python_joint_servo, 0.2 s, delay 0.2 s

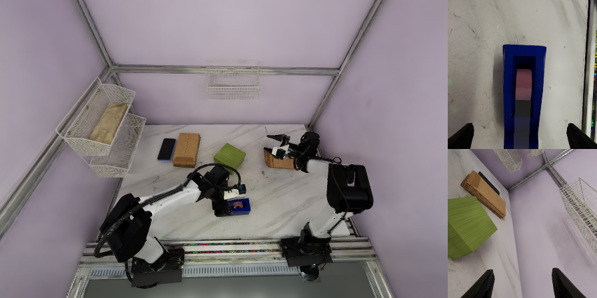R joints -7 98 49 35 -65 -72, 421 -202 206, 52 85 -11, 50 -19 85, 59. L joints -49 88 57 -36 18 36, 187 10 105, 1 -49 -87, -100 -3 0, 92. Camera -115 77 875, 61 -8 -79, -9 -100 3
right.servo_j([-0.129, 1.709, 0.860, 0.606, -1.140, -1.248])
right.gripper.move(0.059)
left.servo_j([-0.850, 1.536, 1.000, -0.627, 0.312, 0.621])
left.gripper.move(0.092)

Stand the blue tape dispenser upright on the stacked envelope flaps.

right.gripper.move(0.060)
left.servo_j([-0.899, 1.701, 0.944, -0.400, 0.303, 0.596])
